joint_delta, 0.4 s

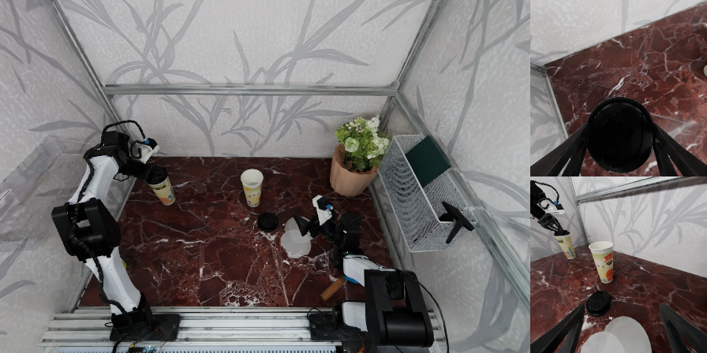R joints -2 75 17 47 -38 -7, 336 -209 168, 79 60 -16, 60 -80 -1, 94. L joints 14 116 108 -54 21 34, 494 366 188, 51 -24 -83, -43 -90 0, 74. Camera -121 -62 894, 64 0 -77, 0 -100 0

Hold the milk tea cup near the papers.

R500500500500500500499 L500504504490497501507
